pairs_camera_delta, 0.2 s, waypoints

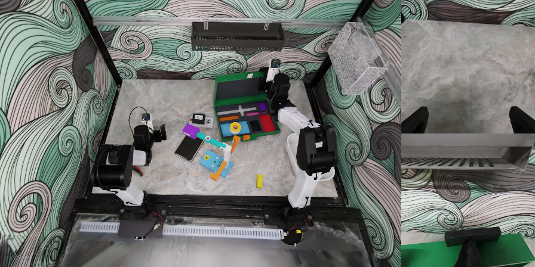R 299 -281 972, -4 -79 61, 100 -4 1, 0. L -229 -35 1049, 6 -56 82, 100 -1 -9, 92. Camera 956, -1 -51 -86

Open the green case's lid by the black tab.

R: position x=-9 y=-16 z=+3 rotation rx=+3.5 ry=-0.6 rz=-0.3 | L: position x=+0 y=+0 z=+0
